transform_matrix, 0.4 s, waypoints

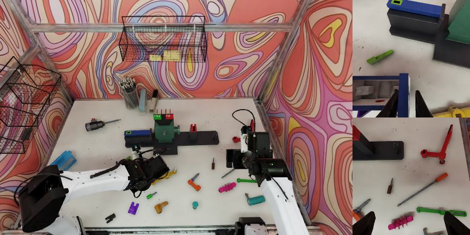R 255 -308 183, 61 -1 -79, -1 -100 1, 92. L 265 93 88, 67 19 -72, 26 -96 -1, 22. Camera -129 -56 880, 64 0 -77, -1 -100 0
right matrix: 0.794 -0.007 0.608 0.255 -0.001 -1.000 -0.009 -0.308 0.608 0.007 -0.794 0.183; gripper: 0.092
left matrix: 0.693 0.263 0.671 0.265 0.185 -0.965 0.187 0.093 0.697 -0.006 -0.717 0.088; gripper: 0.022

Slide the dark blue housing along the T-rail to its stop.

right matrix: 0.795 -0.005 0.607 0.256 0.000 -1.000 -0.008 -0.308 0.607 0.007 -0.795 0.183
left gripper: 0.000
